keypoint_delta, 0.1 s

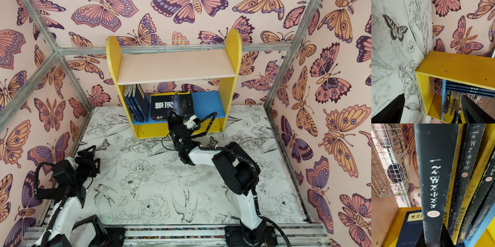R -71 663 605, -22 -1 97, -1 100 0, 13. L -412 729 429, 7 31 95, 2 -95 31, 76. Camera 882, -1 77 64, 100 1 0

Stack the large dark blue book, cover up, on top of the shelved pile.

R502501500495473498496527499 L500500500500504499500495502
